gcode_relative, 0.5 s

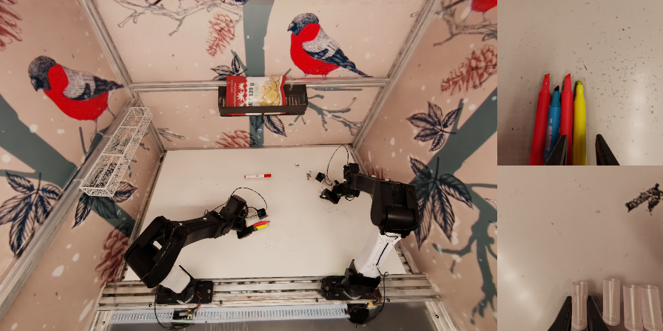R 397 -304 14, 30 39 -87, 78 -62 -1, 14. L 234 44 45, 20 -60 -77, -97 -24 -6, 25. Camera -116 63 881, 64 0 -77, -2 -100 -1

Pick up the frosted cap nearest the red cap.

T1 G91 G1 X5.5 Y-2.5 Z30.3 A-1.0 B-3.9 C-0.4 S0.0
T2 G91 G1 X-3.8 Y3.0 Z-15.3 A1.7 B2.2 C-0.3 S24.7
